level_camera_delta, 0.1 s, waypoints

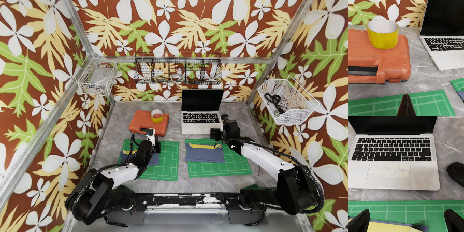R 280 745 480, -6 68 73, 100 5 4, 94. L -100 761 437, 26 36 89, 96 -16 -22, 0. Camera 878, 0 78 63, 100 -1 0

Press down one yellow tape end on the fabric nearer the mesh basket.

R468525459447505501500 L558526483474506499501
